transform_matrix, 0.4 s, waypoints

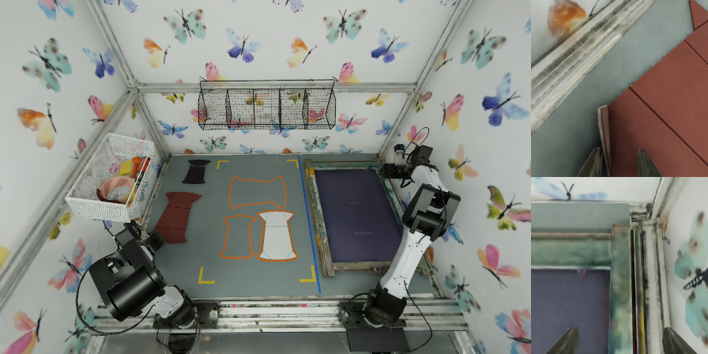R 560 -531 87, 67 1 -74, 1 -100 -1, 67. L 259 483 30, 65 21 -73, 57 -77 28, 30. Camera -112 48 870, 63 0 -78, -1 -100 0
right matrix: 0.743 0.014 0.669 0.560 0.006 -1.000 0.013 -0.531 0.669 -0.006 -0.743 0.087; gripper: 0.067
left matrix: 0.505 0.572 0.646 0.259 0.601 -0.771 0.212 0.483 0.619 0.281 -0.733 0.030; gripper: 0.030

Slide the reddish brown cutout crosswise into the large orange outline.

left matrix: 0.471 0.599 0.647 0.271 0.622 -0.746 0.238 0.503 0.626 0.290 -0.724 0.031; gripper: 0.028
